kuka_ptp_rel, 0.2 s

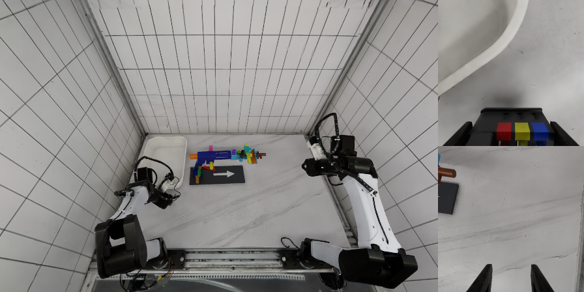R joints -9 70 77 -63 -11 -15, 300 -317 270, 57 11 -82, 18 -98 -1, 35. L joints 15 75 40 -41 13 42, 249 324 64, 28 -17 -94, -52 -86 0, 65. Camera -120 61 893, 65 0 -76, 0 -100 0

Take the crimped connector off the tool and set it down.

R: GRIP(35.9)
L: PTP_REL {A1 -0.23, A2 0.89, A3 3.27, A4 -5.46, A5 -0.44, A6 -2.14}
L: GRIP(23.4)
